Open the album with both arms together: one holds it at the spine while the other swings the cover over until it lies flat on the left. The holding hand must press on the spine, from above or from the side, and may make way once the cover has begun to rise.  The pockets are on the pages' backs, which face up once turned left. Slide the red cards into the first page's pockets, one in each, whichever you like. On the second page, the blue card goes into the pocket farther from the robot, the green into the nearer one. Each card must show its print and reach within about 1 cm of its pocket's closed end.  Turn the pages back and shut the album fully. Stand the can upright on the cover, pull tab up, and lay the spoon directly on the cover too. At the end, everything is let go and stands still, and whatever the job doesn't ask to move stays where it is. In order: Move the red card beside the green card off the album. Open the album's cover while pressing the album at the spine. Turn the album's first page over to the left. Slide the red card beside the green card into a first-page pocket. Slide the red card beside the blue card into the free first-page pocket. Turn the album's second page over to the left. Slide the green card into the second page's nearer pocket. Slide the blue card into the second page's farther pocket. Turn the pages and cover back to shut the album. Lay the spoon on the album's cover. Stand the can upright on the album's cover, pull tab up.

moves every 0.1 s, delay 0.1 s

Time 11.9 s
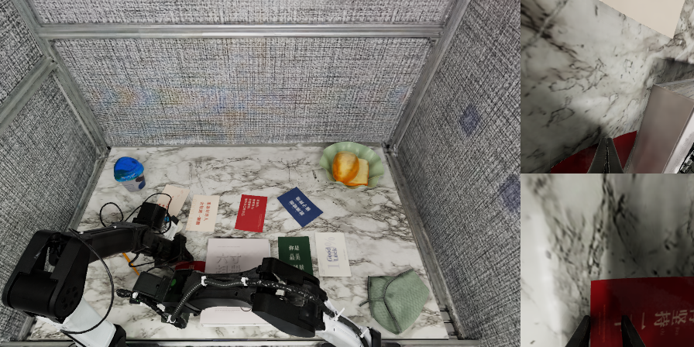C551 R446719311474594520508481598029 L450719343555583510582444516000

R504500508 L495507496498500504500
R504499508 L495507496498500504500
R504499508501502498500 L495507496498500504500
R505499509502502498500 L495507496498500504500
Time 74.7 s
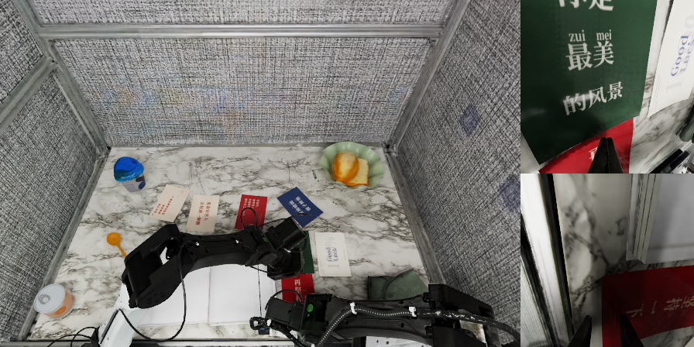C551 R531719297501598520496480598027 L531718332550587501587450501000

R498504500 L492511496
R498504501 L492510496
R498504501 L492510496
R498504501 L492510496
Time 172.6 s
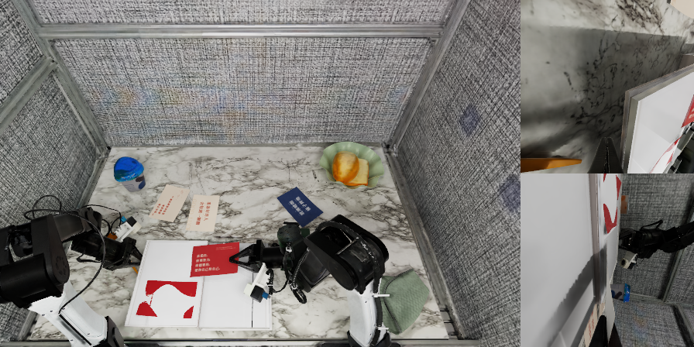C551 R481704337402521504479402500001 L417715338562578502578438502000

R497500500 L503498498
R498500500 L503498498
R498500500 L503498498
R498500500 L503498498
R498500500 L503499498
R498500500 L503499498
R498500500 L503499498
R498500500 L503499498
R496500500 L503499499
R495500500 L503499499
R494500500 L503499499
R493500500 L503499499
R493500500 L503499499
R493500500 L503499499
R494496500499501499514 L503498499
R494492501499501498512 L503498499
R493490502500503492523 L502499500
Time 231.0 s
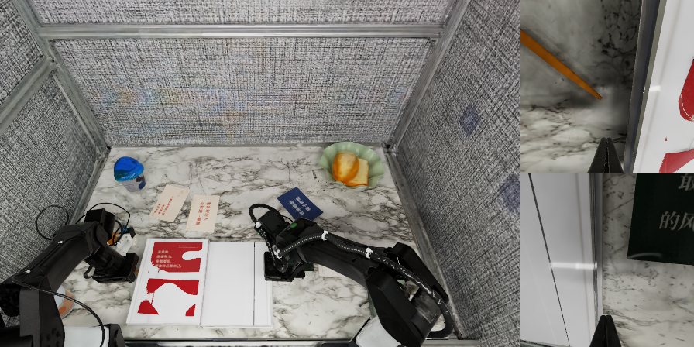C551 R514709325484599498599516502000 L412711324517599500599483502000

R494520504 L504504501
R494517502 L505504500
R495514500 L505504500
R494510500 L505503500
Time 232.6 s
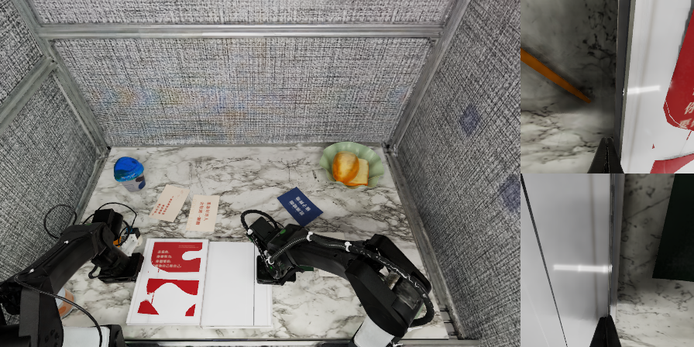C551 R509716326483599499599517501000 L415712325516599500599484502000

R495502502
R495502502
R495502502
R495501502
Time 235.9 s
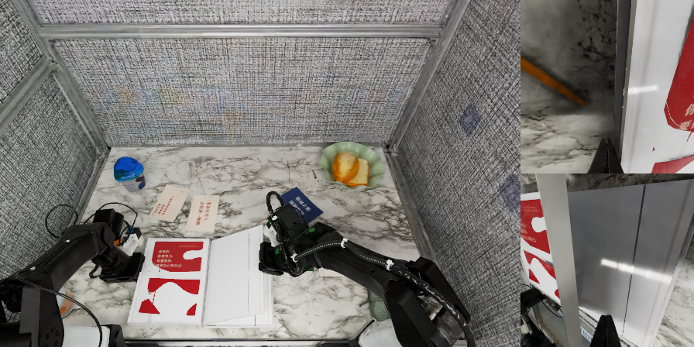C551 R501699327442581500581558504000 L416713325518598500598482502000

R515510494497502495500 L497500500
R511506495498501496500 L497500500
R507503497499501497500 L497500500
R505502498 L497500500
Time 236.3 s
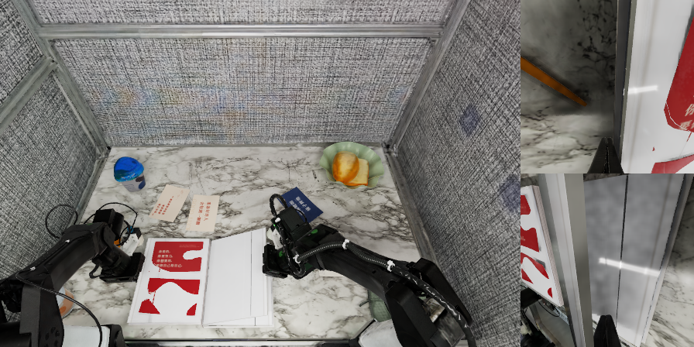C551 R503701326443582498582557502000 L416713325518598500598482502000

R504502499 L497500500
R502502500 L497500500
hold
hold
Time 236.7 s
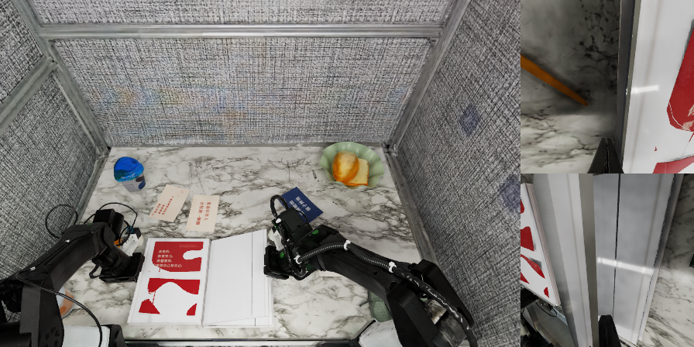C551 R505701326445583498583555501000 L416713325517598499598483502000

hold
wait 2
R497486502500499504500 L500499499501499500500
R494472503500498509500 L500499498
R485460502500498511500 L493493498
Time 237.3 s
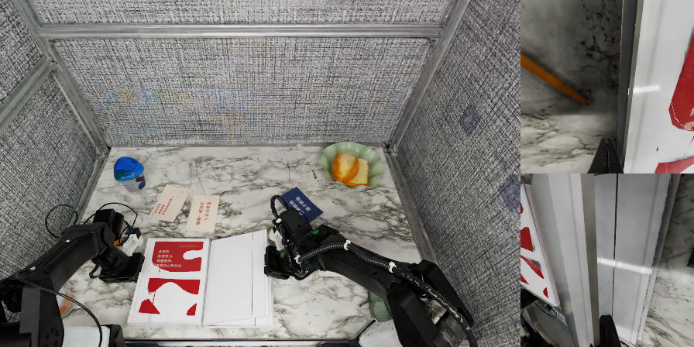C551 R505701326445583498583555500000 L416713325517599499599483502000

R474450502501497512500 L487487498
R465448500500497511500 L492467499501499497514
R461451497499498510500 L501448504502499495506
R454456494497499510500 L520432506503500486508
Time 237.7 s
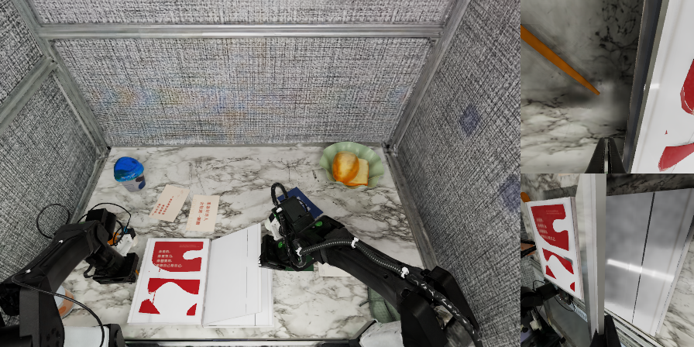C551 R499688328437578500578563503000 L413708324517599499598483503006

R449460495496500510500 L536427502501500477500
R441466496496500510500 L555433495498500466517
R436469500497501511500 L568438491497500458513
R434475502498501511500 L576446491497500452520
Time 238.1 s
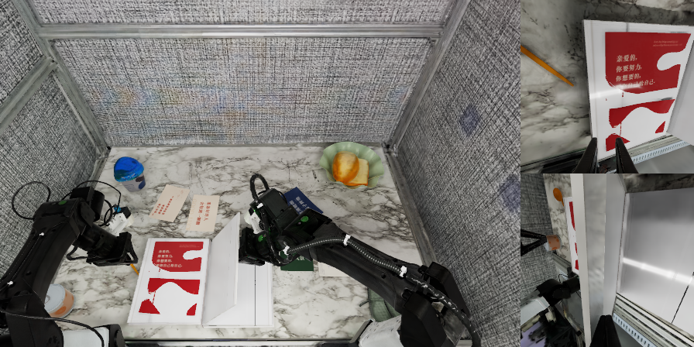C551 R485677325431572497572569503000 L421688328535594504594465502019

R434478505499502511500 L579449494498500448513
R437484507500503508500 L571455498499499452515
R440488507501503506500 L562460501500498457508
R451491507502503505500 L541472501500497469505
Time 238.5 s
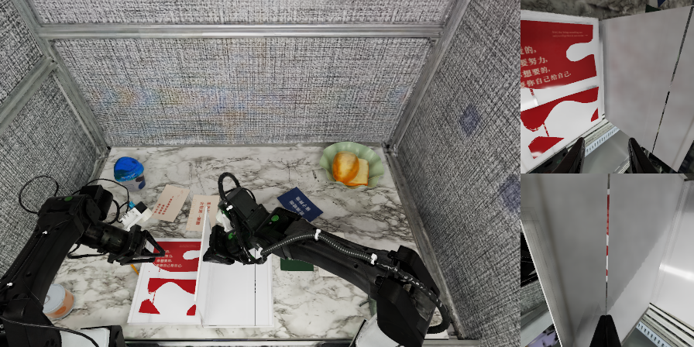C551 R467673324427568495568573502000 L441676326570571500571430501041

R462494506502503504500 L524479503501497480500
R476494506502502504500 L501490504502497487500
R483493506502502503500 L486500503502498490500
R496495506502503501500 L472513502501499491500
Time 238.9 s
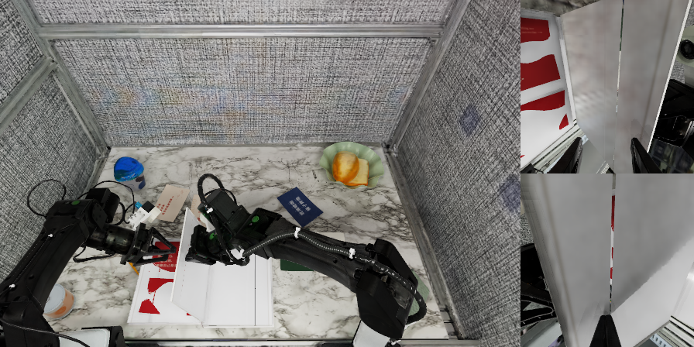C551 R458673324426567496567574500000 L447673327582558502558418503044

R506497505501504499500 L467522499500501491500
R525500505500506494500 L468530495501503493500
R542503502500509490500 L470533493503504494500
R555503502500511488500 L475535493504504497500
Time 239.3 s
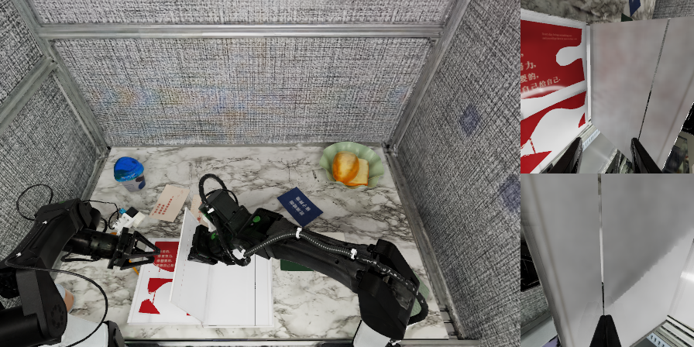C551 R461674325428570498570572498000 L435681328585553503553415507044

R559504502500511487500 L479536494504504498500
R560508502499511485500 L487528496504504499500
R560512501498511484500 L491520498504503499500
R554513499498509484500 L490519499504501500500
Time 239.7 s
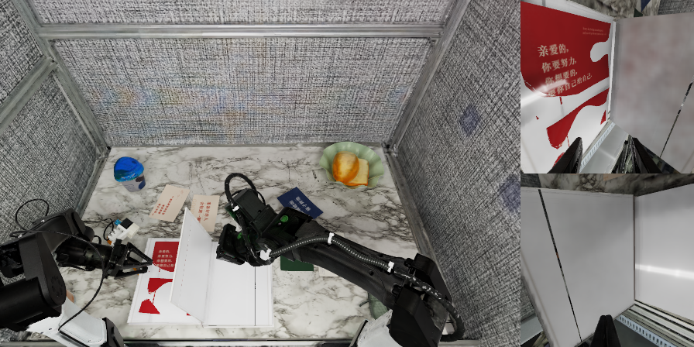C551 R479674326437578506577563489000 L429692326586551501551414505044

R548511499499508486500 L486522499
R536508499499505489500 L487522499
R529507499500504491500 L489518499
R518505499500502494500 L483509498
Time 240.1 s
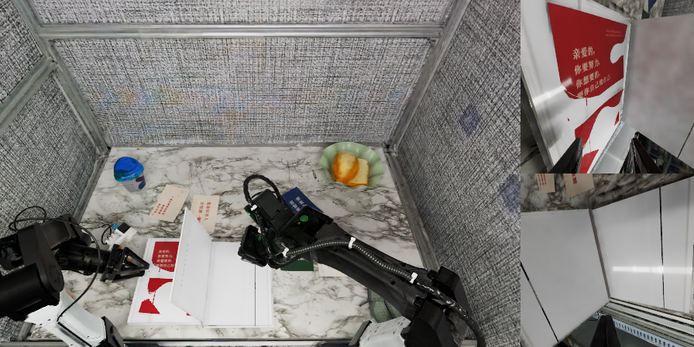C551 R493676326448585510582553480000 L425698326586552502551414503044

R510504499500500496500 L476502498
R505502500 L475492498
R502501500 L480481498
L491481496499502497500
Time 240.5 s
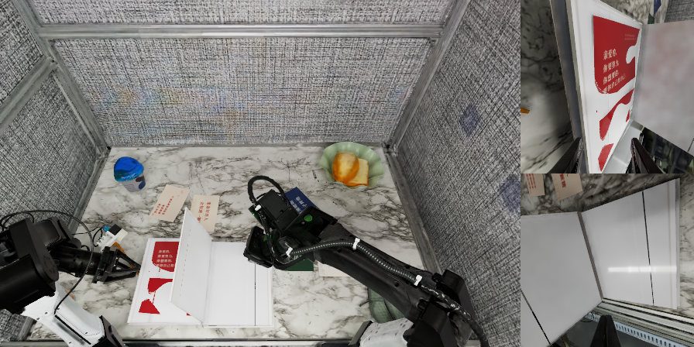C551 R496677326451586510584550479000 L418700327585553504553415501044

L498486494497502496500
L502490494497501496500
L502492496497500496500
L501493498497499496500
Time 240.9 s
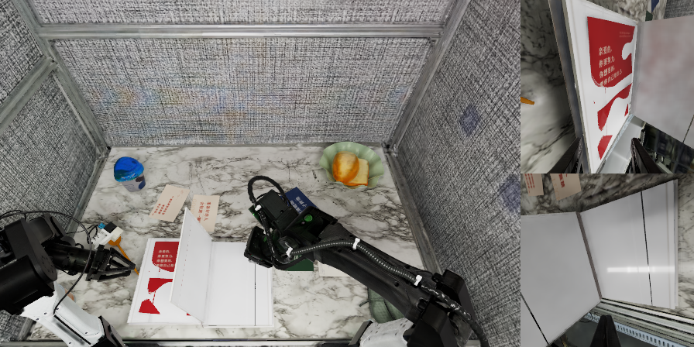C551 R497677326451587510584550480000 L416698326585553503553415499044

L501494498497499496500
L501495499498499497500
L501497500
L501497501
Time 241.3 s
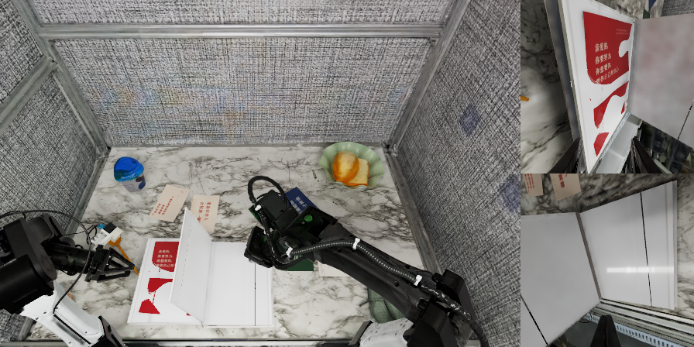C551 R497677326452587510585549480000 L416696325586551501551414501044

L500498501
hold
hold
hold
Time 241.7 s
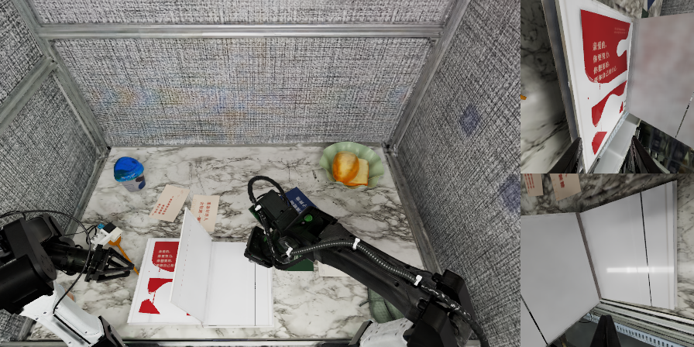C551 R497677326452587510585549480000 L416696325586551501551414502044

hold
R489497500501497504500 L507493505
R478495500501494507500 L514487508
R457490501502489514500 L529474512500498500500
R438486501502485520500 L541462515
R425481501503483524500 L548455515500497501500
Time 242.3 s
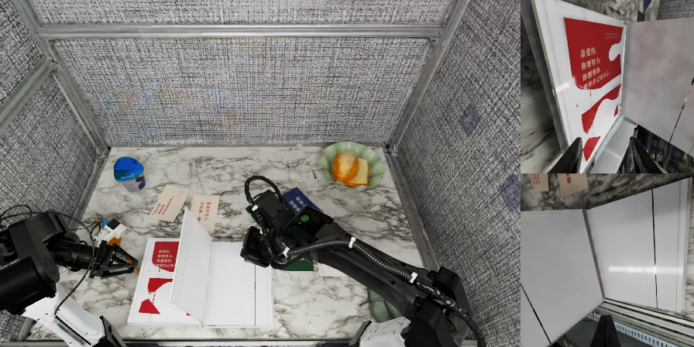C551 R492677326447585508583553484000 L421692327586550501550414501044

R420477501504482526500 L550454514499495501500
R419476500504485524500 L545461511497494500500
R419477500503487522500 L540467511498494500500
R431482500502491516500 L529476511499494500500
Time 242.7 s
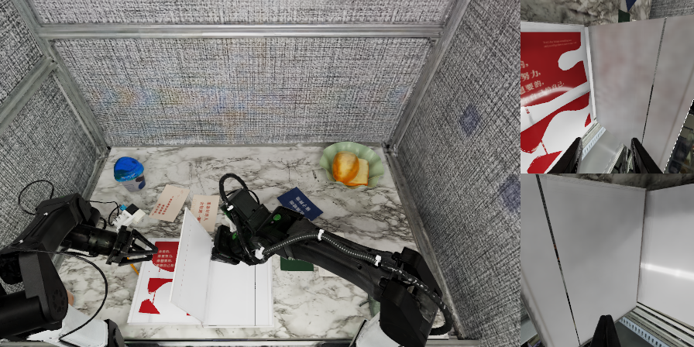C551 R471675326432574500574567497000 L436679330585552500552415500044

R444487500501495512500 L522482511500495500500
R455493501501498508500 L512489510501495500500
R459497500500499506500 L506493509503496500500
R463500501500500505500 L503495508504497500500
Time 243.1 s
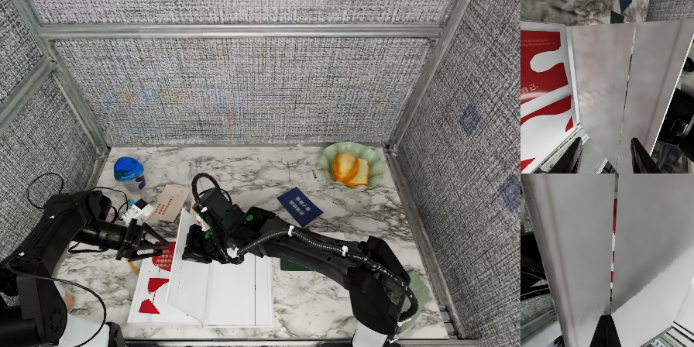C551 R455673325427568496568574502000 L443675331585552500552415506044

R467503502500501504500 L503495507505499500500
R477501503500501503500 L502495506506500500500
R480501502501501504500 L504494505506500499500
R491501500501501502500 L502495503505500498500
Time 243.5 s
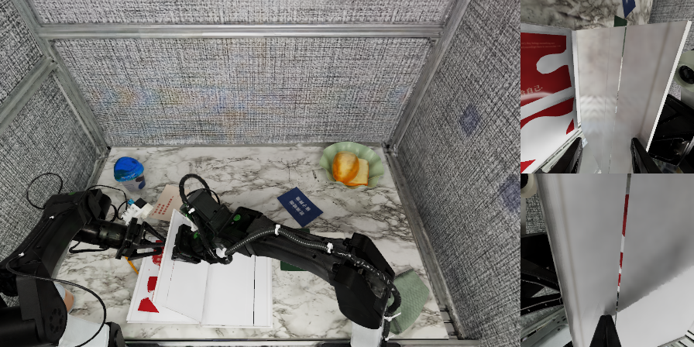C551 R449674325427568496568573501000 L442676332584554502554416506044

R502502500501502501500 L499497501503500498500
R521504499500504497500 L488507499502500497500
R539505499500506493500 L478516499502500495500
R553501501500508491500 L469531498500501497500
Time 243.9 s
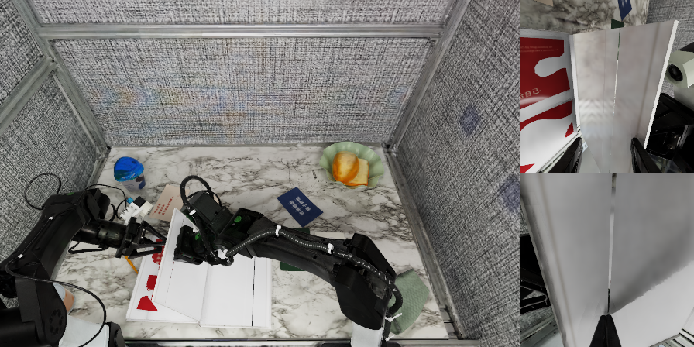C551 R452676325429570497570571499000 L441675333585552505552415503044

R559495503500509491500 L467545495
R562497504500510490500 L473548491499504501500
R563503502499509488500 L476547489500505502500
R563508500499508487500 L482539491501505504500
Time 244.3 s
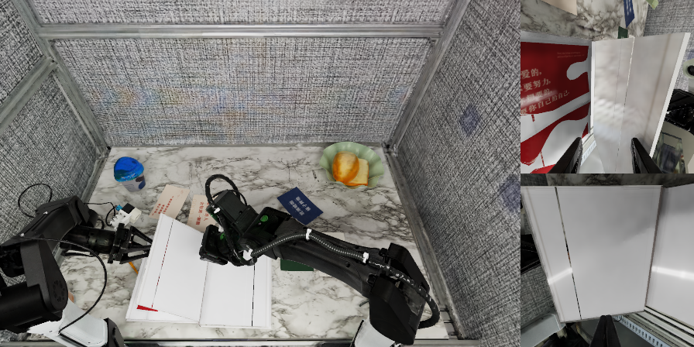C551 R469675326435576504576565492000 L432684334588548507547412506044

R564510499498508486500 L486533492501505504500
R557509498498507487500 L485532491501505504500
R551507498499506489500 L482536491499504504500
R539507497499504491500 L482535490498503503500
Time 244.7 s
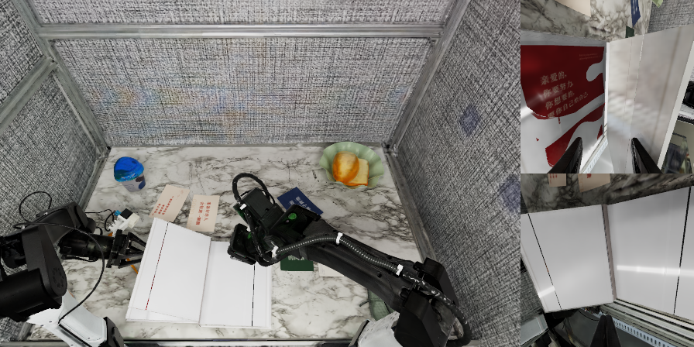C551 R487676327445583509581556485000 L428691334588548507548412503044

R531507497499503493500 L485531489498504504500
R519505497499502495500 L479521488498504504500
R512505497499501497500 L471515488498504503500
R507504497 L470505488497504503500
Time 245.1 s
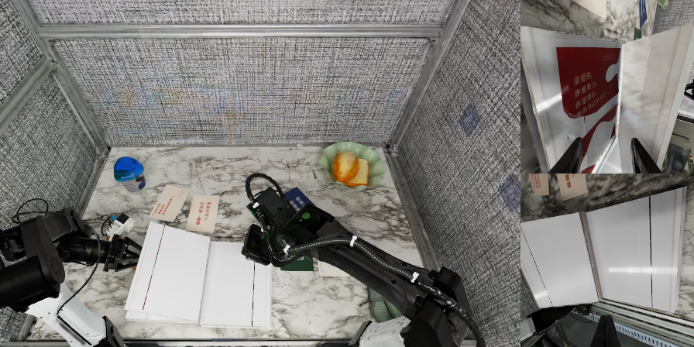C551 R495677327450586510584551481000 L423697334587548508548413502044

R505503498 L475495487496505502500
R504502498 L488494485495506501500
R504501499 L495498484494506500500
R503501499 L498503483494505500500
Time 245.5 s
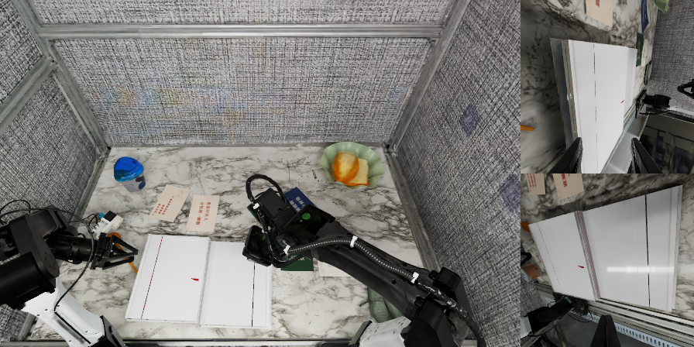C551 R496677327451587510585550481000 L416695335586550510550413500044

R502500500 L498505485494505500500
L497506487494504501500
L497506487494504501500
L498506490495503500500
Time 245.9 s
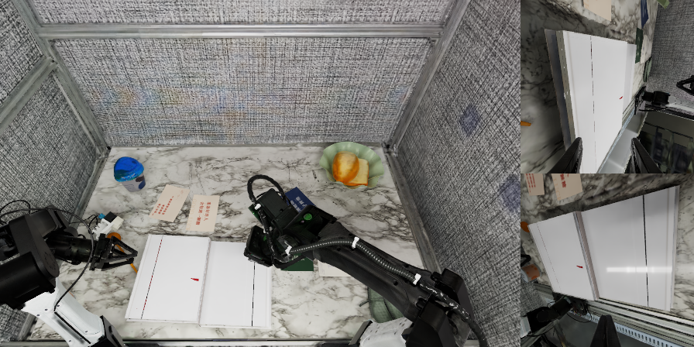C551 R496677326451587510585550481000 L416695333586550507550413501044

L499504492496502500500
L500503495
L500501497
hold
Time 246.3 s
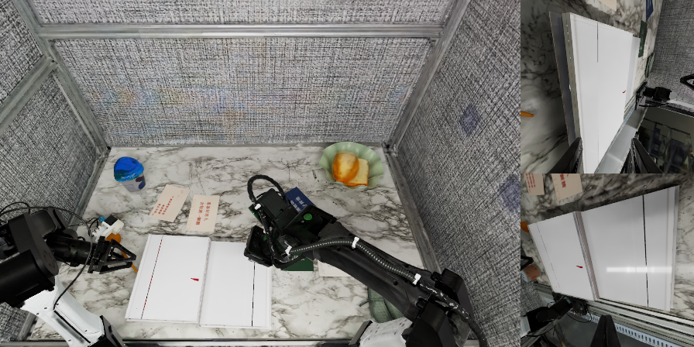C551 R496677326451587510585550481000 L416696331586551503551414503044

hold
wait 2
R504503501502493497514 L515498505500500501500
R509507502504487495506 L530497510500500502500
R517512504508474490505 L556496521501500505491
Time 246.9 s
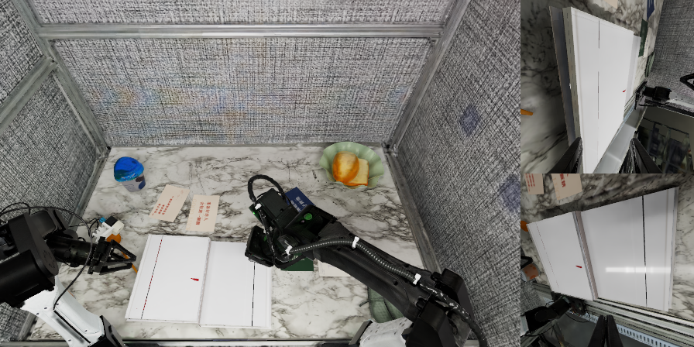C551 R497678327452587510586549484006 L417696331586551502551414504044

R521517505510464487500 L574494532504498508491
R524520505512457483506 L583495541505496509489
R524520506512453482505 L584496548505492508494
R524516507513451483506 L584499554504490507490
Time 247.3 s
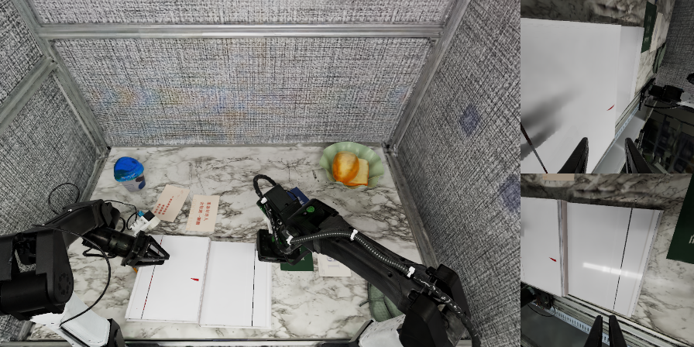C551 R505683328461592505592538514008 L441696334580560493560420500031

R525514508514450483500 L586499556504489507493
R526515508514450483506 L587498557505489507490
R527516509514450482500 L588497562506489507494
R528519509514450481506 L590497564508490507491
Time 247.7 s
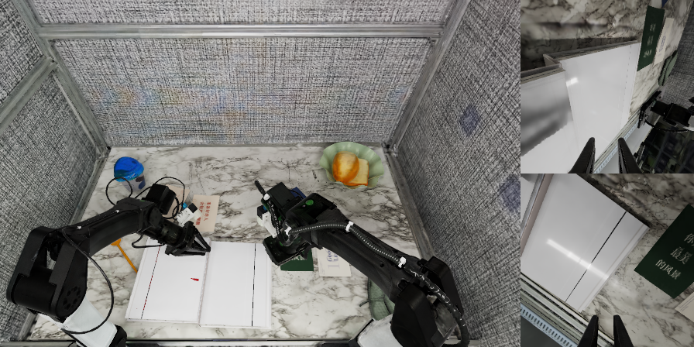C551 R513687331475597504579518559016 L468700342573568490568427502019

R529524509513450480500 L592498561508491507494
R530530508512451479506 L593500556509492506493
R528531511513451481500 L592503552508493506500
R524530512513456484505 L580505545507493505500
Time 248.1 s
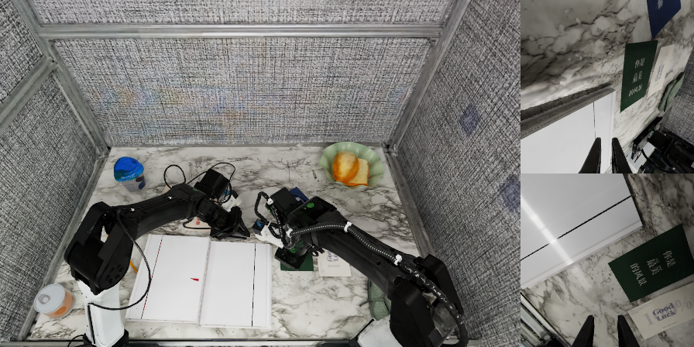C551 R523694332491599508545497589023 L496703356565575493576435502008

R519528513512460487500 L570507539506494504500
R511521514511468491500 L550506528505494503494
R506517514510475494500 L538505522504495502494
R501509512507484497500 L523500515504496501500
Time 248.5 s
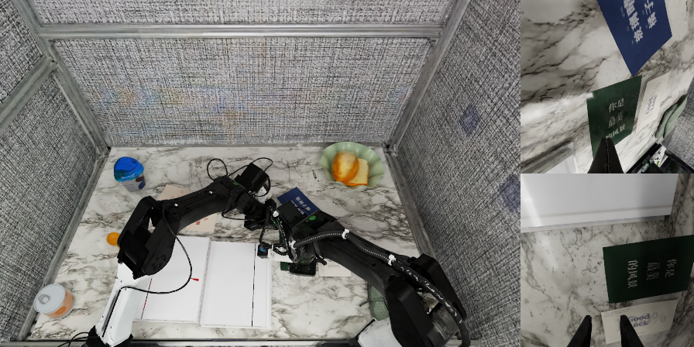C551 R530704334500599514508486599027 L516709365560580496580440502000

R498504509505491499500 L516495512504497499500
R496499507503496501500 L512491509505498498500
R497499504 L513490509505498497500
R498500502 L514489510506499496500
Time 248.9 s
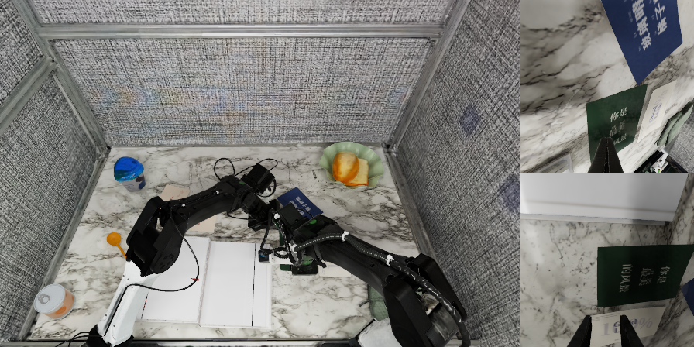C551 R531706336501598519497481598027 L517711366557582495582443505000

R498500501 L514488511506499495500
R498500500 L513490509506499495500
L511493507505500496500
L507496504503500498500
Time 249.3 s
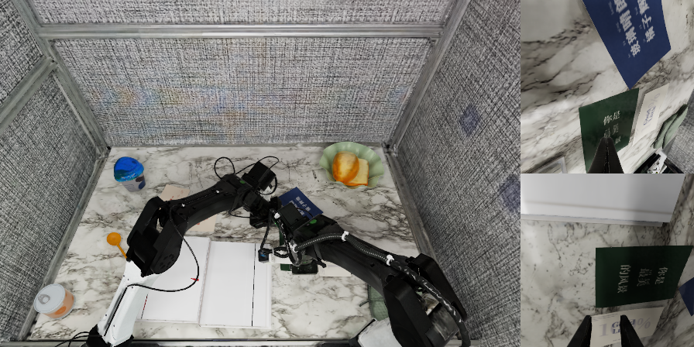C551 R531705336500598519497481598027 L519709368559581499581441504000

L504497503
L501499502
hold
L499502499
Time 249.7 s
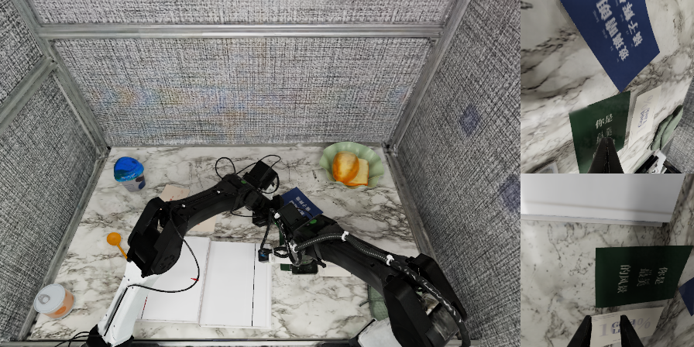C551 R531705336500598519497481598027 L521708369560580501580440502000

L499502499
L499502499
L499502499
hold
hold
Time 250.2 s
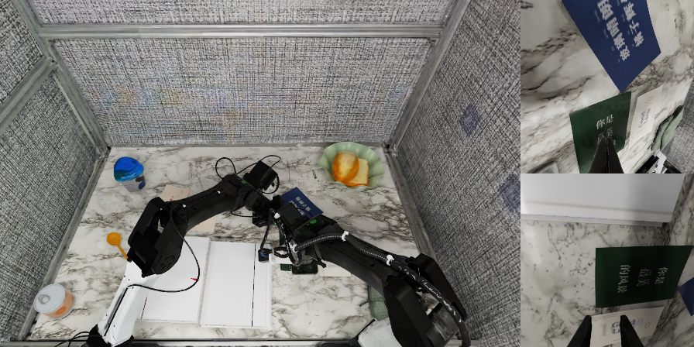C551 R531705336500598519497481598027 L521708369560580501580440502000

hold
R499511500 L509509500
R499520500500502500500 L517516500
R499526499 L522520500
R500525500499503499500 L521517499
R499522502 L516511502
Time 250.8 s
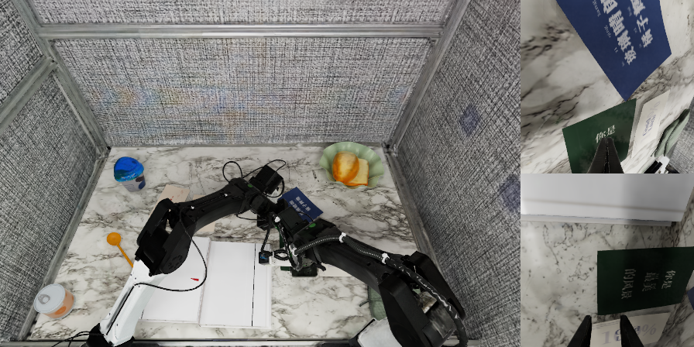C551 R531710336500598519498481598027 L525714369559581499581441503000

R498519502 L512506507
R499519501 L509503509502499498500
R500516500 L507503507
R500515500 L504504505
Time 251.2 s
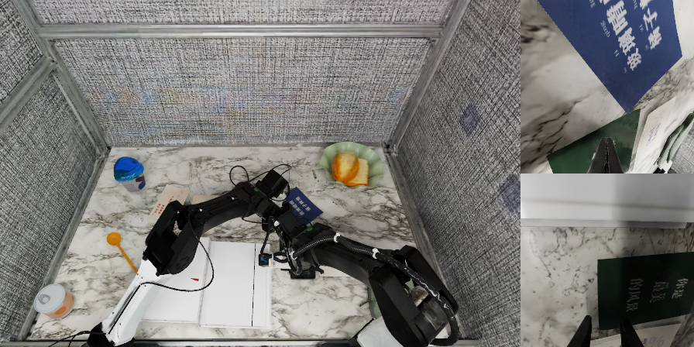C551 R531715336500598520500480598027 L528718369559581499581441503000

R500514500 L503504504
R500514500 L503504503
R500513499 L502505503
R500512499 L502506502
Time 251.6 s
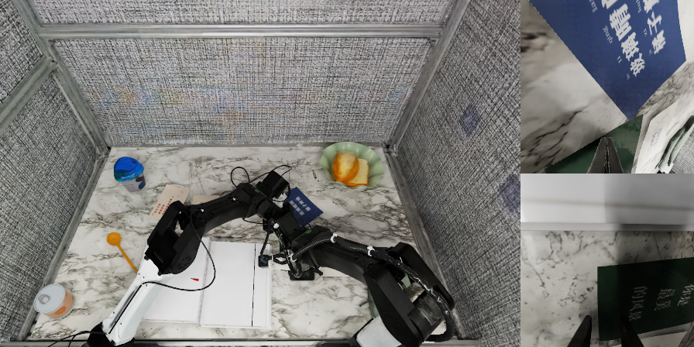C551 R530717337500598520500480598027 L529719370559581500581441502000

R501510498 L501506501
R501509498 L500506500
R502507497 L499506499
R502507497 L499506499
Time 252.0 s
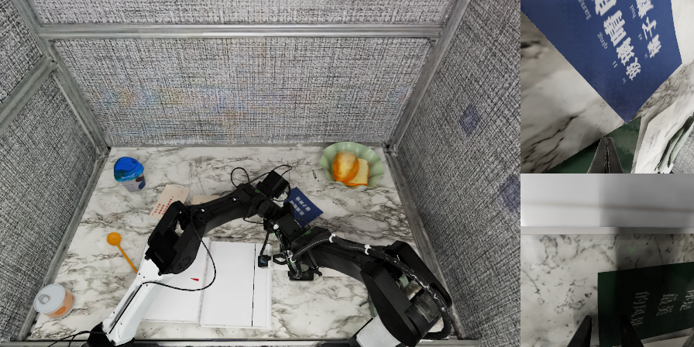C551 R530719337500598521500479598027 L530719371560580501580440502000

R502507496 L499506499
R502507496 L498506499
R502506497 L498506499
R502504498 L498506498
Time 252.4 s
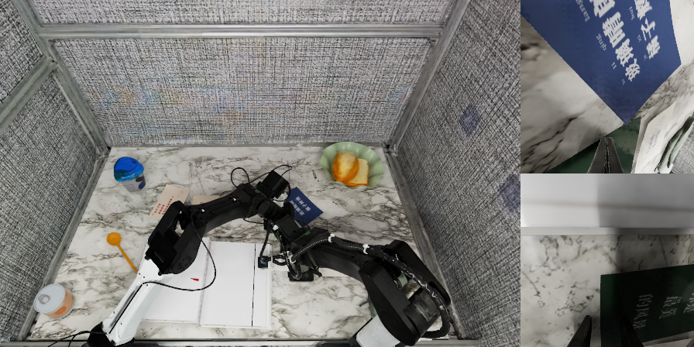C551 R530719337500598520500480598027 L530719371560580501580440502000

R502504498 L498506498
R501504498 L497506498
R501504498 L497505497
R501504498 L497505497
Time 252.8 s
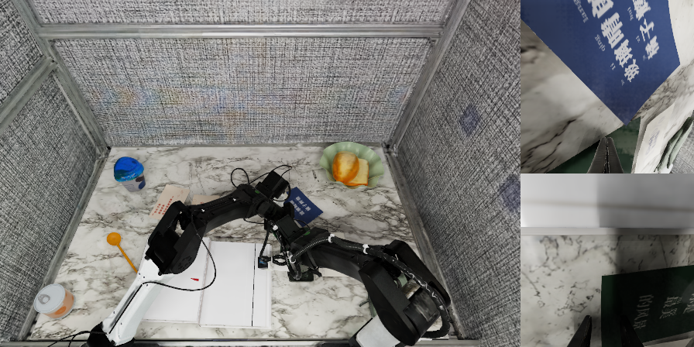C551 R530719337500598520500480598027 L530719371561579501579439502000

R502504498 L497505497
R502503498 L497505497
R502503498 L497505497
R502504498 L497505497
R502504498 L497505497
R502503500 L497505497
R502502502 L497505497
R502502503 L497505497
R501502504 L497505497
R500502504 L497504497
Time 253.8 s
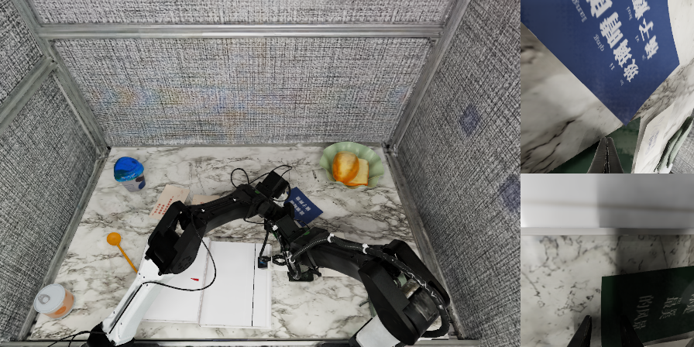C551 R530719337501598520500480598027 L530719371561579501579439501000

R500502506 L497504497
R500502507 L498504498
R500502508 L498504498
R500502508 L498504498
